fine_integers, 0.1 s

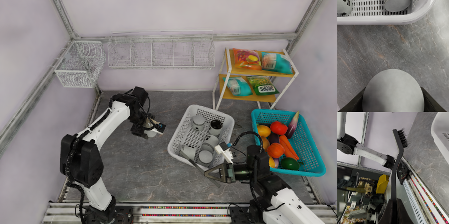R 114 -98 190, -1 99 -15, 33 -14 -93, 8. L 328 146 162, 10 -29 -95, -90 37 -21, 65. Camera -120 39 852, 63 2 -78, 1 -100 -2
11434,-9812,18969,-17013,-2965,-2453,827,32823,14559,16213,16558,-25378,4718,6492

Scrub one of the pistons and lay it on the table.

11590,-9605,18903,-16957,-3148,-2983,0,36467,16959,15122,19072,-25670,3797,5182
